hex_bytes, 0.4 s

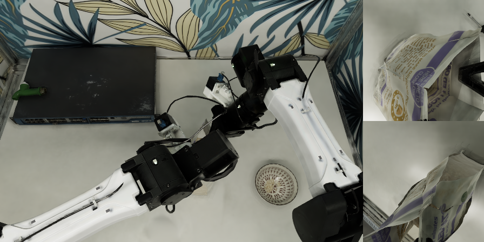R 75 616 292, -50 86 -11, 79 50 34, 3. L 32 602 230, 20 83 53, 83 -42 35, 2. Camera 818, 0 88 47, 100 0 0

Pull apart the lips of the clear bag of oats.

72275A8A08AC6EF83DB857C292A8286EF79F79DB8D
